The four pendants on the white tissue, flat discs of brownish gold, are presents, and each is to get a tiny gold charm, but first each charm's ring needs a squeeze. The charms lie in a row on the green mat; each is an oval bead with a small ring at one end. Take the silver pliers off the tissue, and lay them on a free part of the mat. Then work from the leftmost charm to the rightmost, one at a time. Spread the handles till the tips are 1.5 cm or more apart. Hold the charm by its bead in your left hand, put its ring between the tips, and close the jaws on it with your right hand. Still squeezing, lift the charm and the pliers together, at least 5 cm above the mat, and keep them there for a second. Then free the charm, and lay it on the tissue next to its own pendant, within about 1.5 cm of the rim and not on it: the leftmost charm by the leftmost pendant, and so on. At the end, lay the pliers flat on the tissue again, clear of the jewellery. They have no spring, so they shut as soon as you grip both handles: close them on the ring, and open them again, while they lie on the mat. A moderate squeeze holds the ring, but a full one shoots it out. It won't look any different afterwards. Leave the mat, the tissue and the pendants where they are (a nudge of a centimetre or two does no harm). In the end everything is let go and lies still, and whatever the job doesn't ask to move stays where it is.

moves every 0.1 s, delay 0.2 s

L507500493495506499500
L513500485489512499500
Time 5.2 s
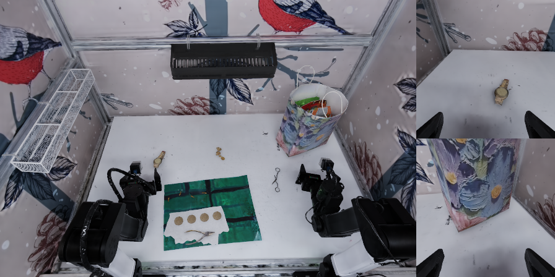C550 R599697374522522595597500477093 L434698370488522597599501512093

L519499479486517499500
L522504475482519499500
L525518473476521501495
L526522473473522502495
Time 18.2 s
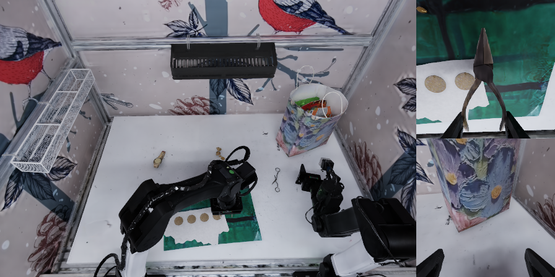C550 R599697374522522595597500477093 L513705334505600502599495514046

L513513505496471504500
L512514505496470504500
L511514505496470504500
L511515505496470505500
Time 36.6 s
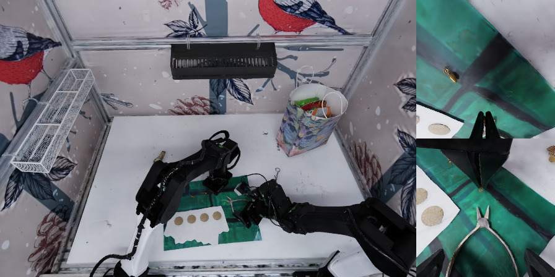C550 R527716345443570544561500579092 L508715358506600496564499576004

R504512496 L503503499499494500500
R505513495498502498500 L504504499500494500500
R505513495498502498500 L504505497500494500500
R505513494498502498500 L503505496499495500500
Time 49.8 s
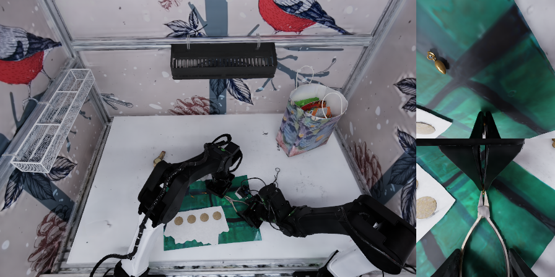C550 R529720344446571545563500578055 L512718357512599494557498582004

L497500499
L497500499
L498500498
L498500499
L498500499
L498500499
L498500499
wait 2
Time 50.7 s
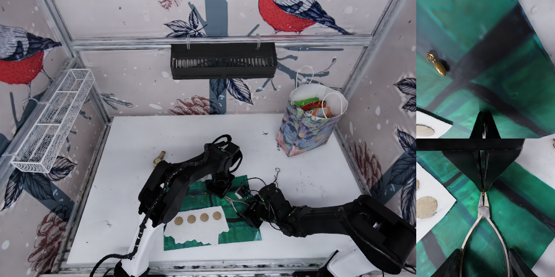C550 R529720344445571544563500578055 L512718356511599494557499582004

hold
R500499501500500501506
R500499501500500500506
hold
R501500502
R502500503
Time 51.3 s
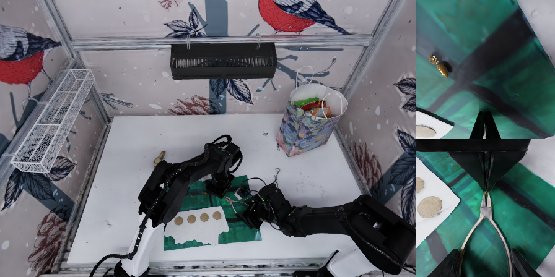C550 R528720343444571542561501579060 L511718356510599494557499582004

R502500503
R502500503501502499512
R501499503501502499513 L502500499
R501493503501502500507
R501487503 L502500500
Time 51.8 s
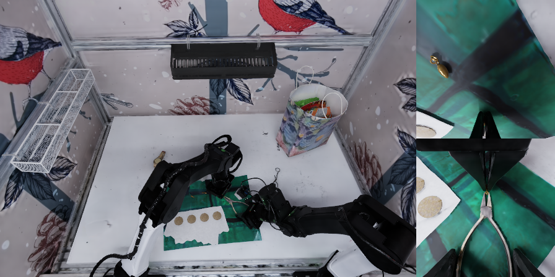C550 R528720343444571543562501579072 L511718357510599494557499582004

R500480503 L501498500
R498474504 L501496501
R497476504 L499493502
R498481503 L497490503
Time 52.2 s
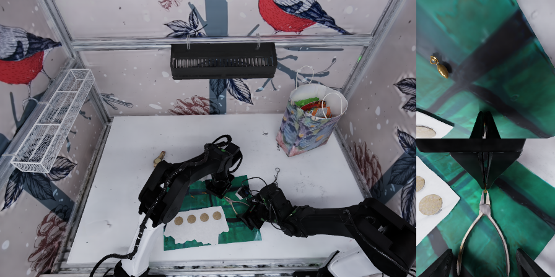C550 R529716343445571543562500579073 L511718356510599494557499582004

R499489502 L497487504
R499492502 L496483505
R498492503500501500460 L493475504
R497491505501501501460 L490469501
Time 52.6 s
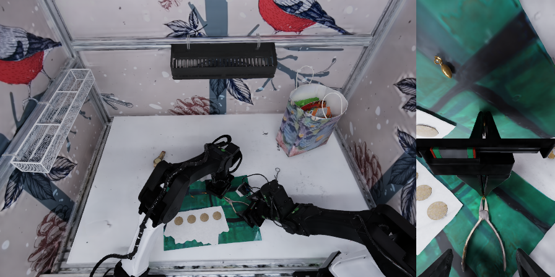C550 R529714343446572543562500578064 L510717357509599493557500582004

R497489506502501502467 L480466494501499499500
R496490505502500502488 L472462489503497499500
R497491504502500502493 L463466484504495499500
R497494503 L459475482504494500500
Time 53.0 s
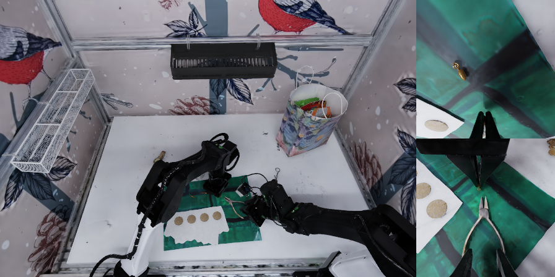C550 R529713343445572543562500578023 L504713354508599492555503583004

R499497502 L462484486505494501500
L463489489506493502500
L464490491508493501500
L465489493508492501500
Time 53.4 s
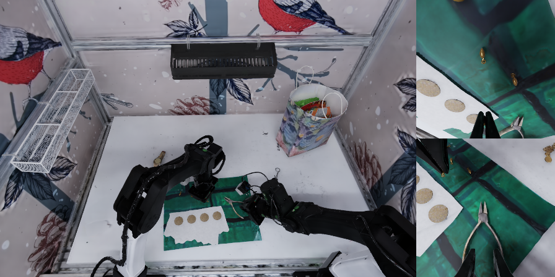C550 R529712344445571544562500578022 L491711346505599491550505586004

L464488493508492501500
L465488495509492501500
L466490493508493502500
L475490497507495501500
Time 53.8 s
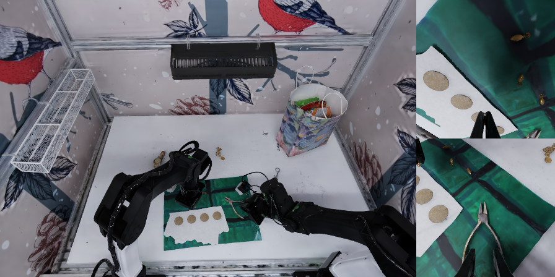C550 R528712344445571544562500578022 L479711341503600494544504590004

L481494500507494501500
L484497501506494501500
L484499500506494501500
L486498501506494501500
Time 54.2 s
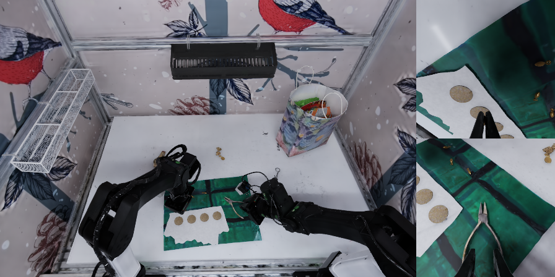C550 R528712344445571544562500578022 L473712338502600495539504592004

L490495504506496500500
L495496506506496500500
L497498507506496500500
L498500506505495500500
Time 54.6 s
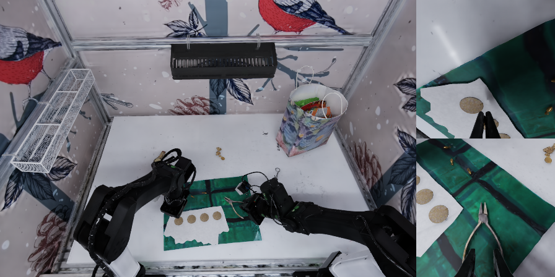C550 R528712344445571544562500579022 L470713337501600496536503593004

L498502506505495500500
L498502506505495500500
L498500506504496500500
L498498506504497500500
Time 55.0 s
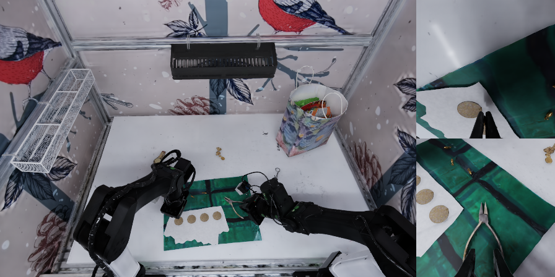C550 R528712344445571543562500579022 L470715337501600497533502594004

L498496506504498500500
L498496505503498500500
L497496504503498501500
L497496504503498501500
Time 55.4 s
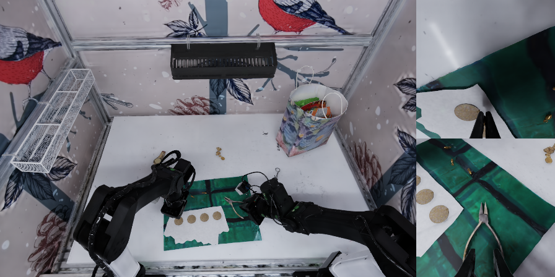C550 R528712344445571543562500579022 L470715338502600498532501595004

L498496503
L499496503
L499496502
L500497502
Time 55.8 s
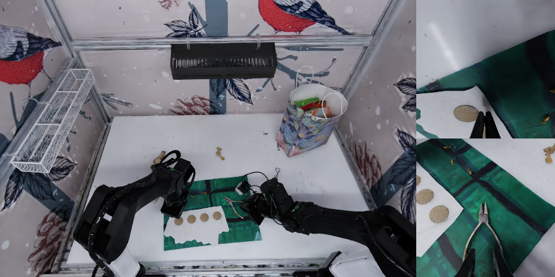C550 R528712344445571543562500579022 L470715338501600500531500595004

L500498501
hold
hold
hold
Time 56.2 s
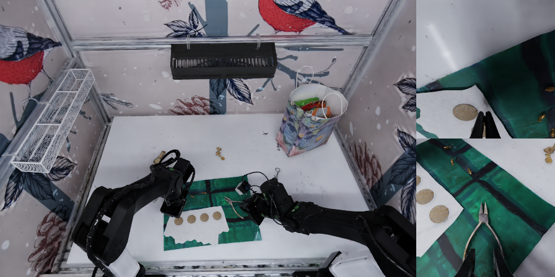C550 R528712344444571543562500579022 L470714338501600501530499595004

R501502500500498500500 L499503500
R503504500500495500500 L497505499
R502510500500495500500 L497507499
R501515498500496499500 L499508500
R500516495499496499500 L501505501
R501516494499497499500 L501505502
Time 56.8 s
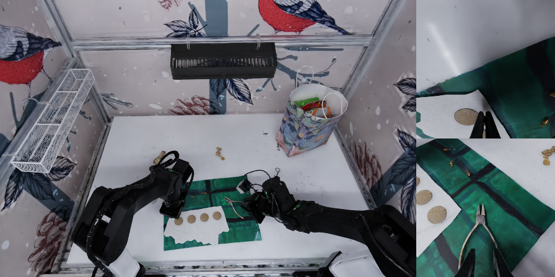C550 R528713345443570543560500580022 L469716338501600501529499596004

R503517493 L500505501
R504520493 L500505500
R505518493498499498500 L500505499
R504516493 L500505499
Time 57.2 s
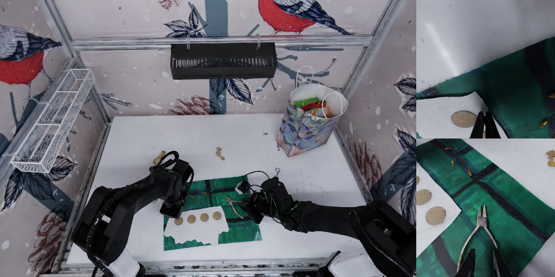C550 R528715345441569542559501581022 L469716339501600502529498596004

R504515494 L500506498
R504516494 L500506498
R505517493498499497500 L500505498
R505514492498499497500 L500504499
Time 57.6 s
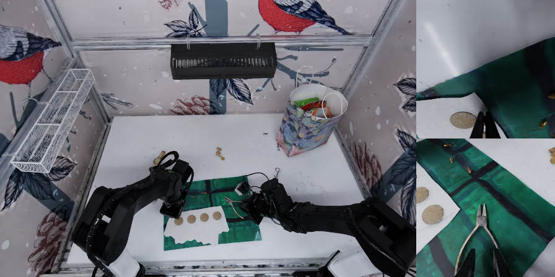C550 R528716346441569543559500581022 L469717339502600503529497596004

R505512492498499498500 L500504499
R506512492498499498500 L500504499
R506512492498499497500 L500504499
R506513492498499497500 L500503499
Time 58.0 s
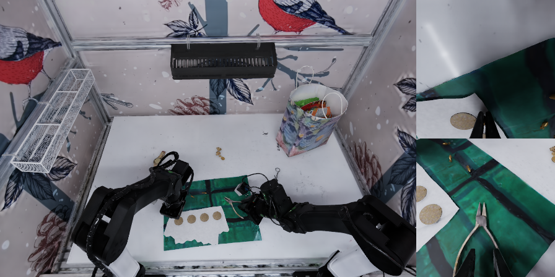C550 R528717346441568543559500581022 L469717339501600502529497596004

R505511493498499497500
R503507496
R501502498
hold
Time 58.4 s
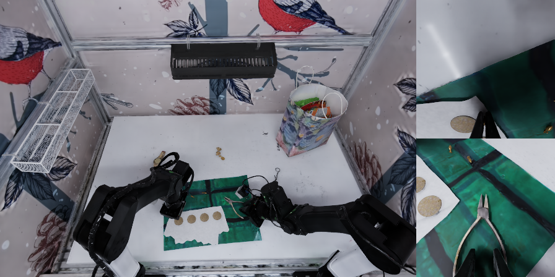C550 R529720344442571541558500581022 L469718338501600501530499595004

hold
R500501499499500500522 L500500500499500500509
R500501499499500500522 L500500500500500500509
R500501499499500500533 L500500500500500500506
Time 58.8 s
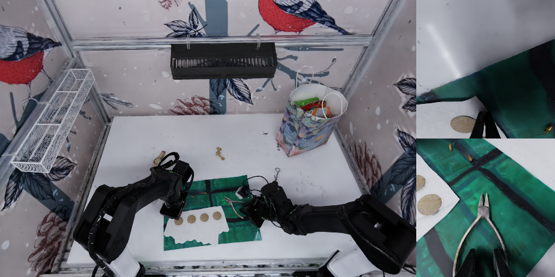C550 R529720344442571541558500581031 L469718338501600501530499595006

R500501499499500500521
R500501499499500500511
hold
hold
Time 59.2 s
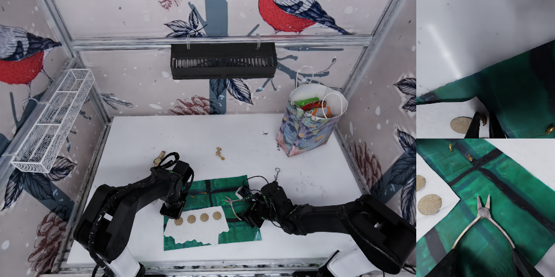C550 R529720344442571541558500581064 L469718338501600501530499595012

hold
L500496500
L500493500
L501489500
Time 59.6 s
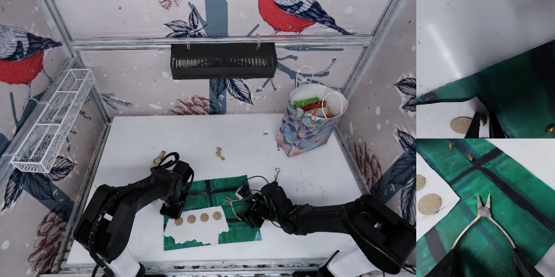C550 R529720344442571541558500581064 L469718338501600501530499595012

L500484500
L501479501
L501476501
L500473504501508499500
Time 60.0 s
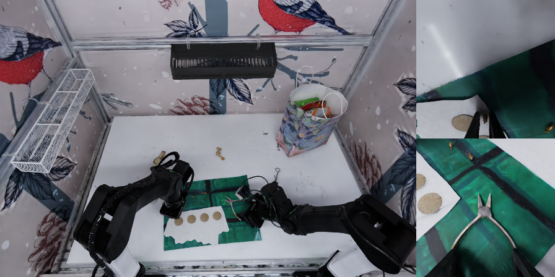C550 R529720343442571540558501582064 L469716338500600500530500595012

L500471506500517499500
L499477506502523502500
L499483505503526505500
L497490502504527508500
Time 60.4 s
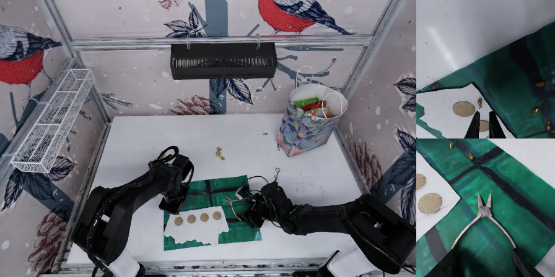C550 R529720343442571540558501582064 L469710341501600502543498590012

L497491505506528510500
L499492509508528509500
L499492512510528509500
L499492514512527508500
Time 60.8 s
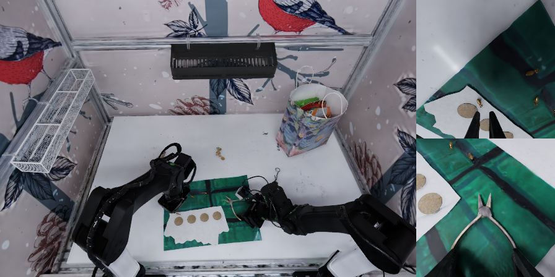C550 R529720343442571540558501582064 L468710341494600505565500576012

L499493514513528507500
L499494513513528507500
L499494514513528506500
L501494516514528506500
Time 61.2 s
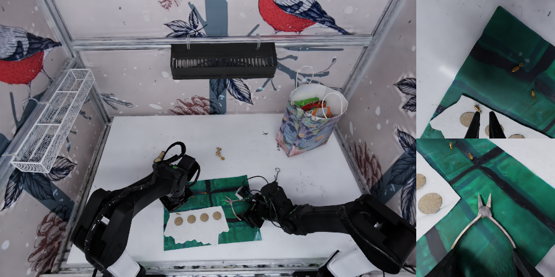C550 R529720343442571540558501582064 L468710343490598514581499559012

L501494517514528505500
L502493517515528504500
L503493518516528503500
L504492519517528502500
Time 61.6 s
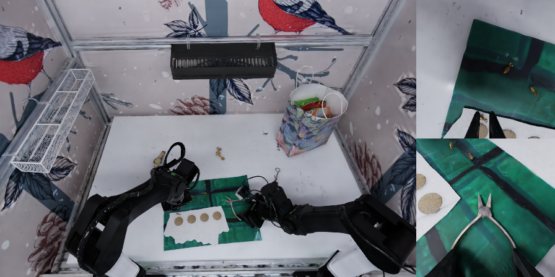C550 R529720343442571540558501582064 L466711345491596526595500533012

L505491520517528501500
L506491521517528500500
L506490522517528498500
L509490521517529497505
